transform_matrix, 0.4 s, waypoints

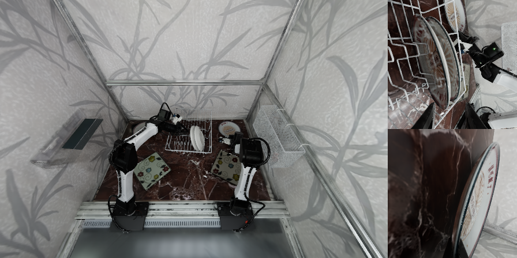R 514 -375 24, 83 -4 -55, 55 -5 83, 4. L 434 -10 202, 11 -84 -53, -19 -55 82, 34. Camera -127 -72 905, 64 1 -77, 0 -100 -1
right matrix: 0.062 0.549 0.833 0.514 0.998 -0.054 -0.038 -0.375 0.024 0.834 -0.552 0.024; gripper: 0.004
left matrix: 0.974 -0.194 0.115 0.434 -0.010 -0.546 -0.838 -0.010 0.225 0.815 -0.534 0.202; gripper: 0.034

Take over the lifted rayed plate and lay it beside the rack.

right matrix: 0.155 0.512 0.845 0.520 0.988 -0.079 -0.133 -0.393 -0.002 0.855 -0.518 0.025; gripper: 0.000
left matrix: 0.974 -0.196 0.114 0.434 -0.010 -0.541 -0.841 -0.011 0.227 0.818 -0.529 0.202
